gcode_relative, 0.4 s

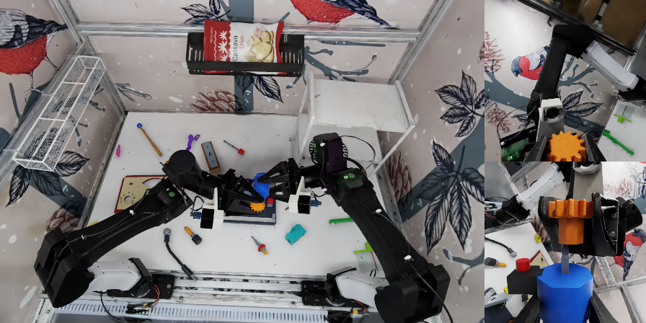R 200 -62 336, -21 97 -11, 45 20 87, 42. L 135 -43 372, -38 -92 5, -42 13 -90, 32. Camera -108 -19 932, 54 2 -84, 4 -100 0

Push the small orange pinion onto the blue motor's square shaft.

T1 G91 G1 X0.3 Y0.0 Z-0.2 A0.0 B0.0 C0.0 S0.0
T2 G91 G1 X-0.2 Y-0.3 Z0.2 A0.0 B0.0 C0.0 S0.0
